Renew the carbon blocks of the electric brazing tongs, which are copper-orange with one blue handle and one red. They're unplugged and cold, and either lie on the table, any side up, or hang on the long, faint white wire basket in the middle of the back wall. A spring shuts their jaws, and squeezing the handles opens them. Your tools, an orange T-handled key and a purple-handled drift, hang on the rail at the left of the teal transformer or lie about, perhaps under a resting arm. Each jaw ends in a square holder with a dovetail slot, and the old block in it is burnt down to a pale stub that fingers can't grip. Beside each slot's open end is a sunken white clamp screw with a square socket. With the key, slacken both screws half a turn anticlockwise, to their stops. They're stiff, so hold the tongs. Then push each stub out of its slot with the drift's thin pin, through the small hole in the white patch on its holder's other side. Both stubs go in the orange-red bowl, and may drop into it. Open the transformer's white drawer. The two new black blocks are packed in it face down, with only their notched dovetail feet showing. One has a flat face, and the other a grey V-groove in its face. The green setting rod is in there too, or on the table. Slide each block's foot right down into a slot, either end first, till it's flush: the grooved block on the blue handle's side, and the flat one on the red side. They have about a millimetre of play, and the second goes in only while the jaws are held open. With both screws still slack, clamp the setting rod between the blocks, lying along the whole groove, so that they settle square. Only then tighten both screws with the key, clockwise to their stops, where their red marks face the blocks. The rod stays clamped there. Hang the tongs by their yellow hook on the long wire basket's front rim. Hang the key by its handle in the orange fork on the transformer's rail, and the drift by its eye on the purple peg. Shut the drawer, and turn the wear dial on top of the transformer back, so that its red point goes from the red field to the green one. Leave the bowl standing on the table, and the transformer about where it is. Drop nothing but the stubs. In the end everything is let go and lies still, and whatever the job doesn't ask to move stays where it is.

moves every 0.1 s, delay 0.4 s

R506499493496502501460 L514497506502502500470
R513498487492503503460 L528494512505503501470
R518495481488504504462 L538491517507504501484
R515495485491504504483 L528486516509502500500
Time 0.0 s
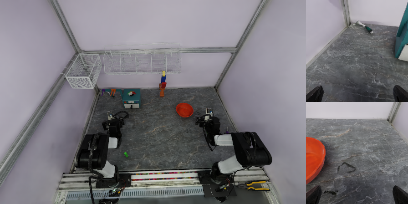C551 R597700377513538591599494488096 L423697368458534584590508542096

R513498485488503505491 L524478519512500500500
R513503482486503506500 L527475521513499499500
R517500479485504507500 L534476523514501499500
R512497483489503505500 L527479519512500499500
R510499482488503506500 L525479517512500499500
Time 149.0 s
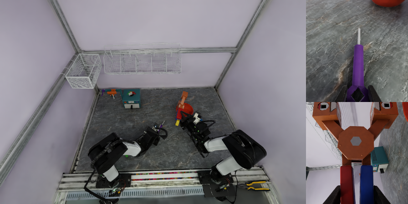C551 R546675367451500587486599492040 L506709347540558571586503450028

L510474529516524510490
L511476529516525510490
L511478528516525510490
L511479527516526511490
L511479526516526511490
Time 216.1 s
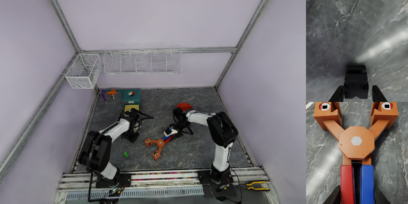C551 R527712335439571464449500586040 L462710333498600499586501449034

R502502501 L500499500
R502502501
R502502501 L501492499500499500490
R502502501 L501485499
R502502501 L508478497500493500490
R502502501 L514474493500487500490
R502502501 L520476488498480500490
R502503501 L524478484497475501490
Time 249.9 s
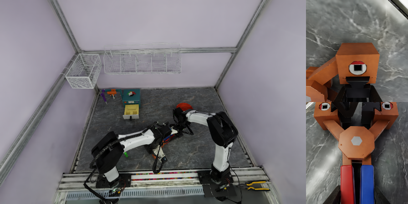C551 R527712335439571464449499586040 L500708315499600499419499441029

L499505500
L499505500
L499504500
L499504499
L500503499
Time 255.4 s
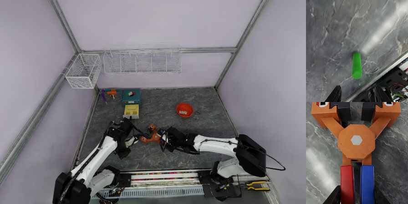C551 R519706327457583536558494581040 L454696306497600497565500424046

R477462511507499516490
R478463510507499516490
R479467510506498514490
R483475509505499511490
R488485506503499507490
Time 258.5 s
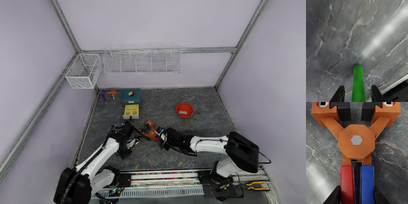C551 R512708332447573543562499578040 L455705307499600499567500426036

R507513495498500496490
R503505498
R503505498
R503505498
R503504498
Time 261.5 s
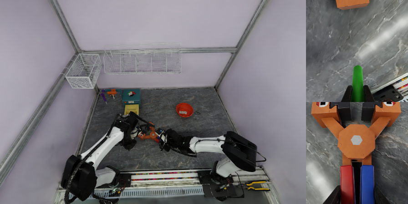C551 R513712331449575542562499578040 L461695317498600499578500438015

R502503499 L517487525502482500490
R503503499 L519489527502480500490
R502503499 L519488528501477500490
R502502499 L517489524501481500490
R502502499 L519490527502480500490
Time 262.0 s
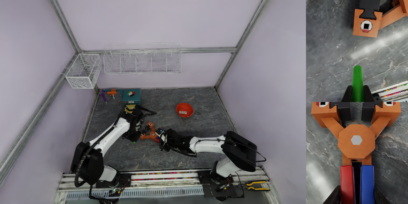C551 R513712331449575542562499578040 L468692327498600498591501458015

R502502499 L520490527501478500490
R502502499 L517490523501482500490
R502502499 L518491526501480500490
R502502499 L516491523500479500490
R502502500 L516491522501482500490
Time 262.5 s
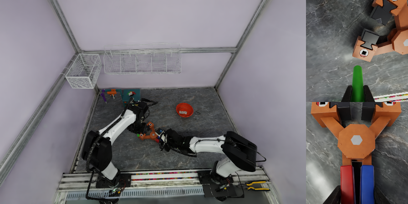C551 R513712331449575542562499578040 L475689337498600498598502480015

R502502499 L515495519500483500490
R501501499 L512498514499485501490
L511499513500487501490
L507503509500490501490
L503505503500494500490
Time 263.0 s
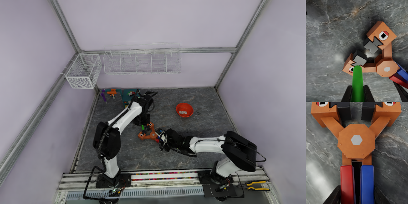C551 R513712331449575542562499578040 L482688348499600500600501502015

L502505503501496500490
L502507503
L501506502
L501507502
L501508502
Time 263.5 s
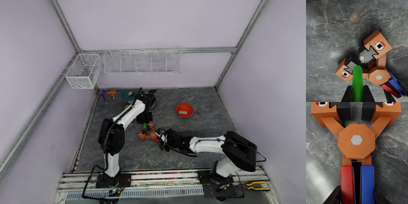C551 R513712331449575542562499578040 L485690351498600498599502514015

L501509501
L501507501
L501504502
L501502502
L501501501
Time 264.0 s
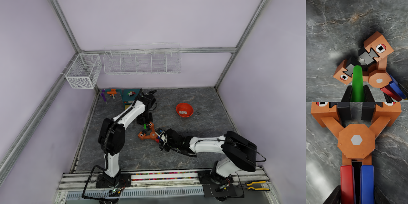C551 R513712331449575542562499578040 L485692351499600498599502516015

hold
L502504500499500501490
L503508499498501502490
L504508499
L504506500
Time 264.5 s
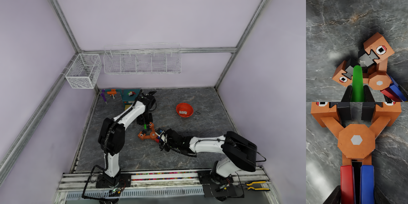C551 R513712331449575542562498578040 L485693351499600498599501516015

L502502501
L500501502500500501490
L499503501
L499505500498500502490
L499506500
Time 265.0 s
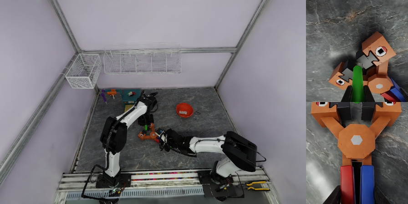C551 R513712331449575542562498578040 L487696351498600496599503515015

L499507500
L499508500
L499510500501500500490
L499512500501499499490
L500511501502499499490
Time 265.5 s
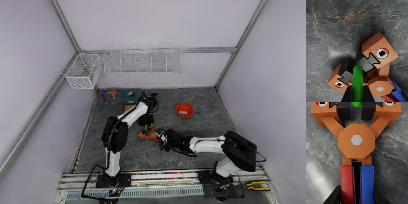C551 R513712331449575542562498578040 L487698351497600495599504515015

L501508503503499498490
L501506503504499498490
L501505503504499498490
L501504503504499497490
L500502502504499498490
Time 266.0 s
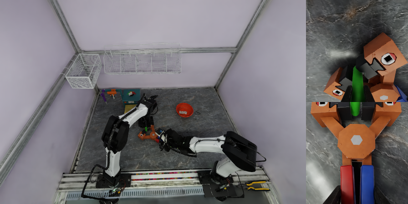C551 R513712331449575542562498578040 L487703350497600494599504515015

L500501502503500498490
L500501502
L500502502
L500502502
L501501502
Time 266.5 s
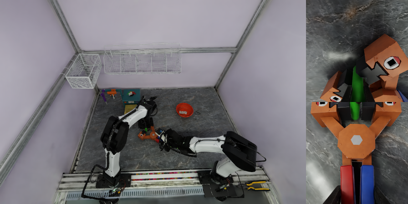C551 R513712331449575542562498578040 L486705350498600497599503516015

L501501502
L501501502
L501501502
L501501502
L501501502
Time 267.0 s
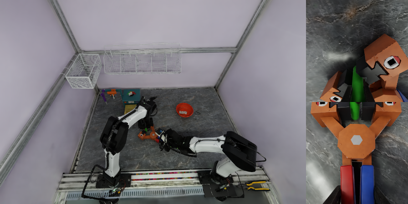C551 R513712331449575542562498578040 L486705350498600498599502516015

L501501502
L502501502
L501501502
R500501500499500500514 L501501503
R500501500500500500509 L501501505502500498490
R500500500500500500508 L501501505
R494495502501499503500 L500501504
R490491505502499506500 L500501504
R490491504502499506500 L499501504
R490491504502499505500 L499501504
R490491504502499505500 L499501504
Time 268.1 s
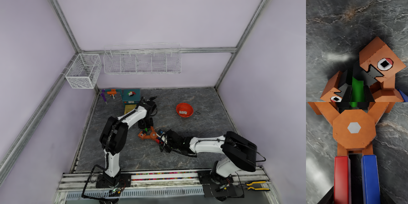C551 R516714330454579541563497578050 L487705350499600499599501516015

R490491504502499505500 L500501504
R490492504502499505500 L500501504
R490492504502499505500 L499501504
R491492504502499505500 L500501504
R491492504502499505500 L499501504
R492492504502499504500 L500501504
R493492504502500504500 L500501504
R493492504502500504500 L500501504
R494492504502500504500 L500501504
R496494503 L500501504
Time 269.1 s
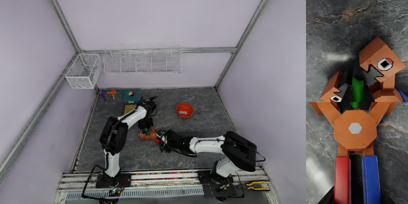C551 R516714330453578540562497578050 L487705350500600499599501516015

R499497502 L500501504
R502501500 L500501504
R503502499 L500501503
R503502499 L500501503
R503502499 L500501503
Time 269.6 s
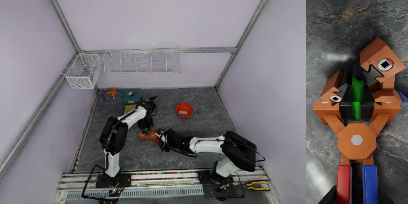C551 R513712331448575542562499579049 L487705350500600499599500516015

R503502499 L500501503
R503502499 L500501503
R503502499 L500501503
R503502499 L500501503
R503502499 L500501503
R503500499499500498508 L500501503501500500522
R503498498499500498508 L500500503501500500522
R504491497499500499505 L500492503501500500518
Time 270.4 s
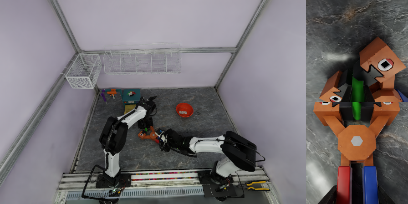C551 R513712331448575542562499579049 L487705350500600498599500516015

R503483496 L497482497
R506478497502500503500 L493472497501501502500
R508477498504499505500 L489464500505501502500
R516484500507499508500 L479463503512502503500
R523494499509498510500 L471462508519502504500
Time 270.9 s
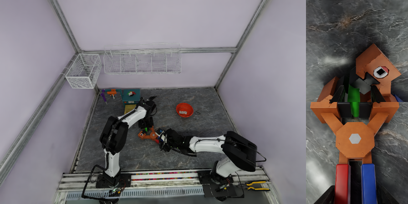C551 R514712331450577541562499578056 L488706353502600502599498516036

R517501498507497508500 L465469510523503505500
R504499498505496506500 L464476515526503505500
R492493499504496506500 L466483520528504505500
R492494497503496505500 L468485523529504505500
R495497496502497503500 L470484527531504504500
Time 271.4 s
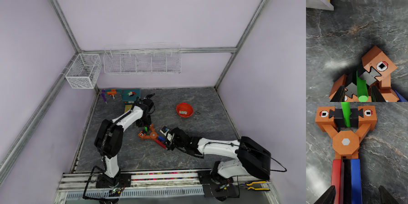C551 R520705332446570547564498576056 L483699354501599512599497515036

R496499495501497502500 L472483530533504504500
R498500496501497502500 L472485532534504503500
R499500497 L473485533535504503500
R499500498 L476488535534504503500
L480488537533504502500
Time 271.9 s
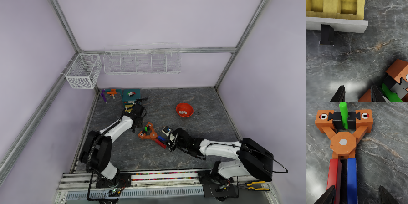C551 R520704333443566549564498577056 L469701357497592539599499511036

L489488540528504501500
L496488541522503501500
L503489543516503500500
L505489542512503499500
L505484545510502499500
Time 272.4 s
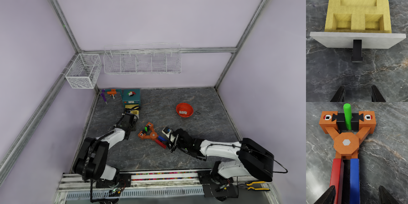C551 R520704332440564548562499579056 L456708362495577564600500507036

L506476551510502498500
L507474552509502498500
L505477549508502499500
L505480547506501499500
L504481546506501499500
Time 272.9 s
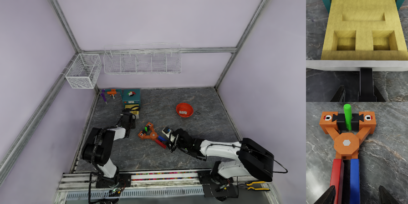C551 R520704332440564548562499579056 L454712373495571570600502506036

L505481534505501499500
L504481530504502499500
L504482528504502499500
L504482529504501499500
L504482527504501499500
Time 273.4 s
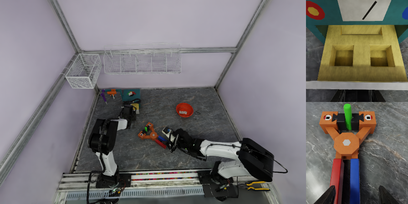C551 R520704332440564548562499579056 L454711389495568573600501506036

L504482524504501499500
L503483521504501499500
L503483520504501499500
L503483519504501499500
L504483519504501499500
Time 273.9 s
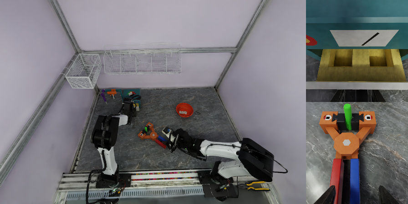C551 R520704332440564548562499579057 L454711396495568573600501505036

L503483517504501499500
L503483516504501499500
L503483516504501500500
L503483515504501500500
L503483513504501500500
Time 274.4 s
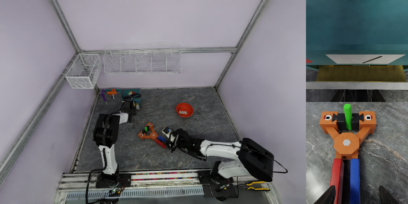C551 R520704332440564548562499579057 L454711400496568573600501505036

L503482511504501499500
L503482511504501499500
L503483511504501499500
L503482511504500499500
L503484510504500499500
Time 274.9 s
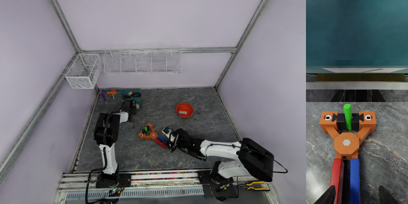C551 R520704332440564548562499579057 L454711401496568573600501505036

L502488507
L502492504
L502492504
L502492504
L501493504
L502493504
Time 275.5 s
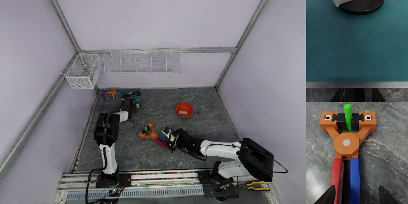C551 R520704332440564548562499579057 L454709403496567574600500505036

L502493504
L501493503
L501493503
L501493503
L501494503
L501494503
L501494503
L501494503
L501494503
L501494503
L501494503
L501494503
L501494503
L501494503
L501495503
L500495503
L500495503
L500495503
L501495503
L501495503
L501495503
L500495503
L500495503
R500500500500500500466 L500484494501500500540
R500500500500500500466 L501473485501500500540
R500500499500500500481 L495466476499500500530
R501501498 L487475466494500501509
R501501499 L485511459484500503505
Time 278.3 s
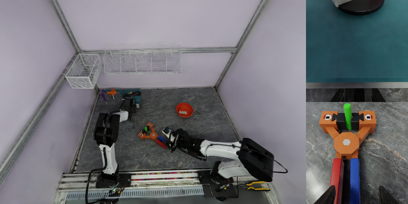C551 R520704332441565548562499579049 L454708403497567574600500504045

R502501498 L477539453473500505500
L480566454467500506500
L484575457466501506500
R499497500 L491572462470501506500
R498496500 L494569464472502506500
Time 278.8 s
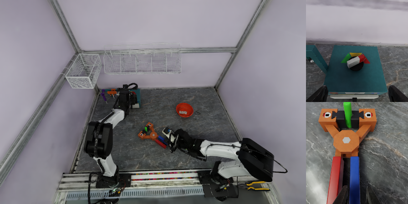C551 R521705332441565548562499579023 L454676405499546589600494504084

R498496500 L494566466473501506500
R498497500 L493566466473501506500
R499499499 L485553460472501505500
R500500498 L481540459473501504500
R501501497501499502500 L474518460475501503500
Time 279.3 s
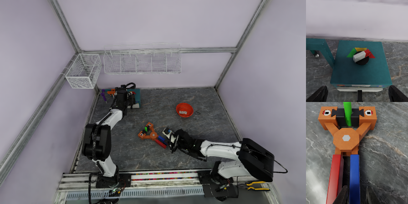C551 R521705331441565547562499579023 L451677402498551586600495505084

R501502496 L472499462477501502500
R500501497 L475490466480501502500
R498501499 L475485470480501501500
R496500501 L475489469478502501500
R495501501 L476495469477502501500
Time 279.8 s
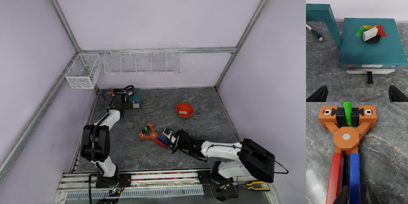C551 R522706331441565548562499579023 L445684394497565576600499505084

R494504502 L475496471476502500500
R494507502 L475500473474502500500
R494509503 L477504476474502499500
R493508504 L481514481473502498500
R492507505 L487523483473502498500
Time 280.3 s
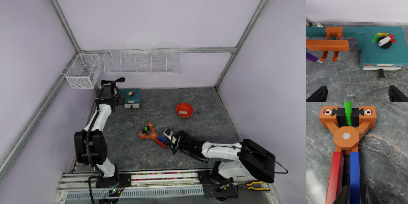C551 R522706331440563548562499579023 L434669392495570571600501506084

R491505505 L492525485475502497500
R491503505 L495526482477502497500
R491501506 L499527482480501497500
R490500506 L501527484482501497500
R490500506 L503528487483501497500
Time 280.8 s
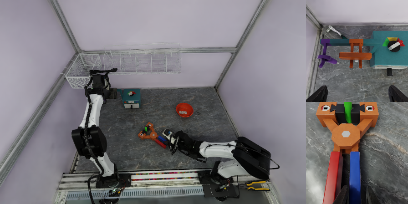C551 R521709331440565548562499579023 L424659394494576565600503505084

R490499506 L503528489484500497500
R490498506 L503527489485500497500
R490499506 L503527489485500497500
R490499506 L503525488486500497500
R491499505 L503524486486500497500
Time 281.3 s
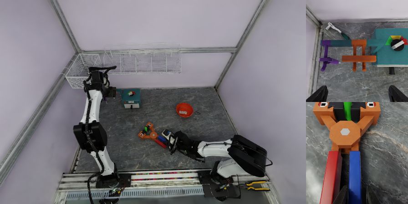C551 R520711332441565548562498579023 L422660397495580560600503504084

R492498505 L504524483486500497500
R492497504 L504523483486500497500
R493498504 L504523483486500497500
R493498504 L504523483486500497500
R494498503 L504523482486500497500
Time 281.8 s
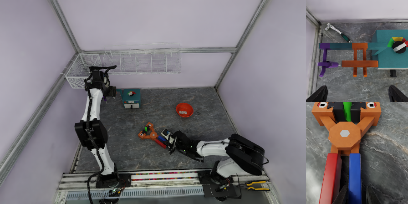C551 R519711332441565548562498579023 L421661399495580560600503504084

R496499501 L504519482488500498500
R498500500 L503512484491500498500
L502506488494500499500
L502504492496500499500
L501502495
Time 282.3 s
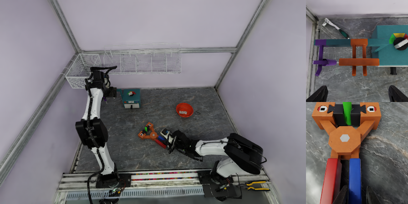C551 R518711333440564548562498579023 L422664398496583555600502504084

hold
hold
hold
hold
R500500500500499500477 L499500510
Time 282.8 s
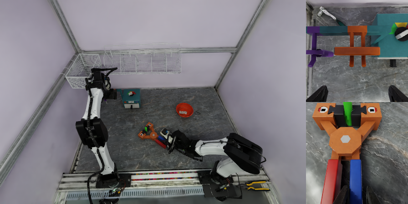C551 R518711333440564548562499579023 L423667394498587549600501503084

R500500500500499500477 L499502518
R501500501500500500485 L499504526
R501500501500500500485 L500510524
R501500501500500500484 L500511515
R501501501 L501509511
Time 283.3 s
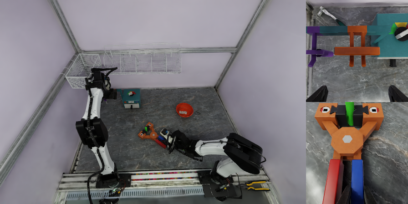C551 R517711333439564547561499579016 L422666396498587550600501503084

L501506510
R500502500 L502505511
L502507508
L502508506
R500502500 L501507507
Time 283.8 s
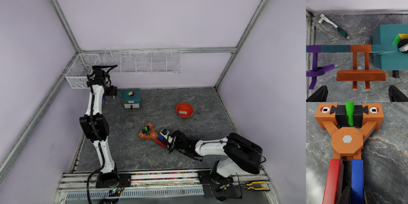C551 R517711333439564547561499579016 L421668404497586550600501503084

R500502500 L501507509
L501508509
R500502499 L502508506
R501502499 L502507503
R501502499 L501506501
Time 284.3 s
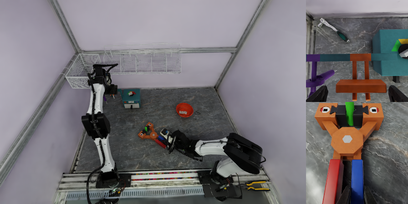C551 R517711333439564547561499579016 L421668407498586551600501503084

R501502499 L501505500
R501502499 L501505501
R501502499 L501505501
R501502499 L501505501
R501502499 L500504501
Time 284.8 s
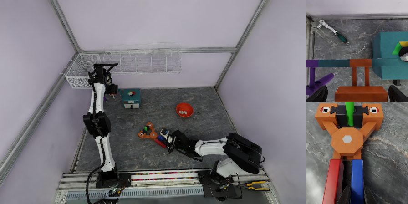C551 R517711333439563547561499579016 L421669409498586550600501503084

R501502499 L500502500
R501502499 L499500500
R502502499
R502502499
R502502499
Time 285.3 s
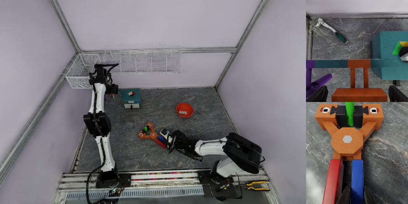C551 R517711333439563547561499579016 L421670409498587549600500503084

R502502499
R501502499 L499499500500499501466
R502502499 L500499500500499501466
R502502499 L500499500500500500482
R502502499 L498500500500500500486
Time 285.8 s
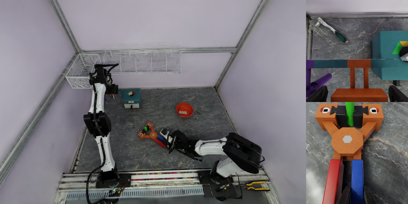C551 R517711333438563547561500580016 L421670409498587549600500503084

R501502499 L499500500500500500486
R501502499 L500500501500500500486
R501502499 L500500500
R501502499 L499499500
R501501499 L500495496
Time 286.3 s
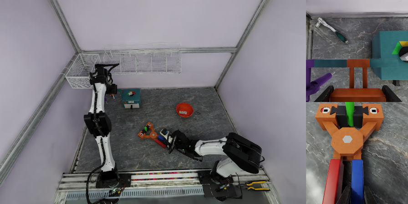C551 R517711333438563547561500580016 L422670409497587549600501504065

R501502499 L500490492
R502502499 L501486484
R501501499 L501482477
R501501499 L504482466502499500490
R501501499 L507482459502498501490
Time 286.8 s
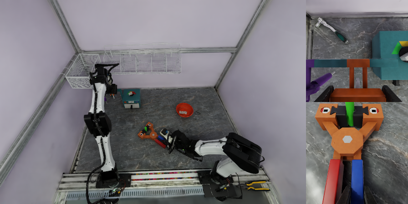C551 R517711333438563547561500580016 L422670409498587549600501504065

R502502499 L518490458501493500490
R502501499 L527493468502489500490
R502501500 L534495479505487501490
R502501499 L537495484506485501490
R501501499 L534495483506482501490
